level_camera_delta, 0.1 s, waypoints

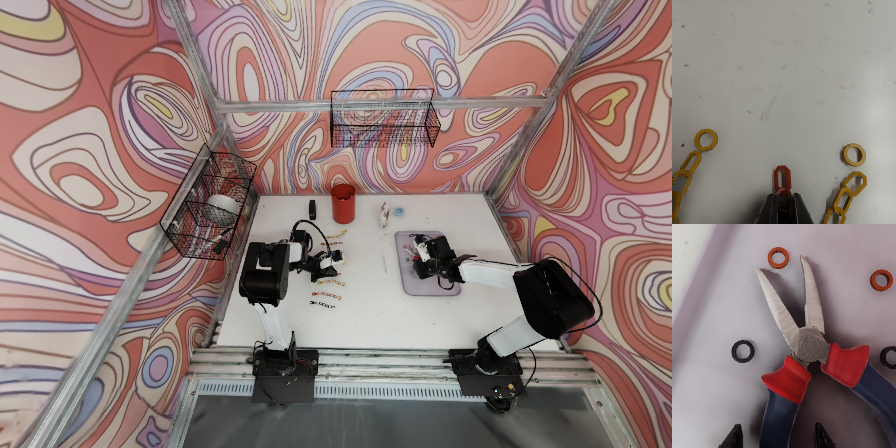R 286 857 477, -17 84 51, 95 -1 32, 38. L -41 866 459, 70 71 5, 8 -1 -100, 9. Camera 880, -3 78 63, 100 4 0

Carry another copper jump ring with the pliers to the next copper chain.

R500465500500500500522 L501500499501500500496
